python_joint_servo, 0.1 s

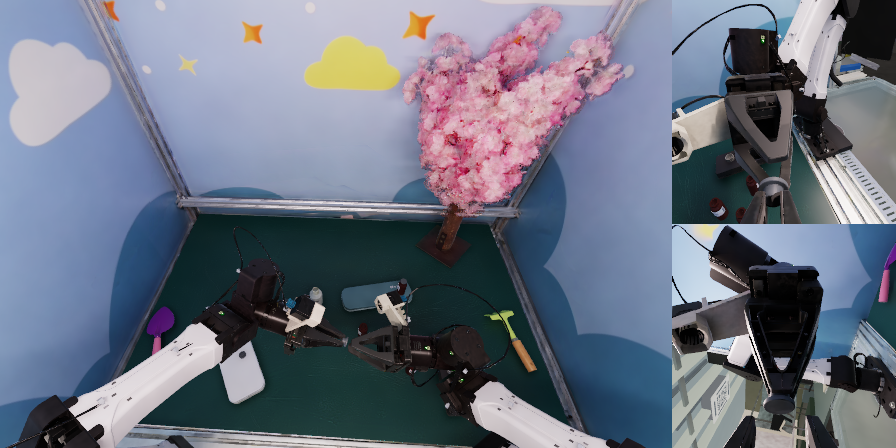R joints 32 62 21 54 -57 92, 172 -41 280, 5 99 12, 13 12 -98, 31. L joints -33 78 56 -6 72 32, 183 -6 285, -29 -94 -16, -95 30 -8, 10. Camera -56 -1 860, 68 0 -73, -1 -100 0
right.servo_j([0.563, 1.081, 0.363, 0.947, -0.993, 1.614])
right.gripper.move(0.031)
left.servo_j([-0.572, 1.362, 0.973, -0.109, 1.250, 0.566])
left.gripper.move(0.010)

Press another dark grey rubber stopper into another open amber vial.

right.servo_j([0.580, 1.115, 0.392, 0.948, -0.986, 1.618])
right.gripper.move(0.032)
left.gripper.move(0.000)
